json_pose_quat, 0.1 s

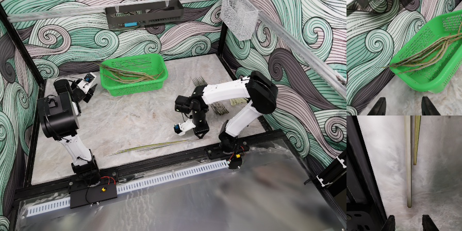R 91 -196 45, -2 -11 -99, 100 -4 -2, 32. L 413 254 189, 84 -52 -17, -52 -65 -55, 41. Camera -509 94 929, 63 -17 -75, -26 -97 0
{"right": {"position": [0.091, -0.196, 0.045], "rotation": [0.030, 0.721, 0.691, -0.045], "gripper": 0.032}, "left": {"position": [0.413, 0.254, 0.189], "rotation": [0.010, -0.640, 0.416, -0.646], "gripper": 0.041}}

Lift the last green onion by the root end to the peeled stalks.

{"right": {"position": [0.097, -0.176, 0.047], "rotation": [0.008, 0.711, 0.703, -0.008]}, "left": {"position": [0.412, 0.254, 0.190], "rotation": [0.009, -0.638, 0.416, -0.648], "gripper": 0.042}}
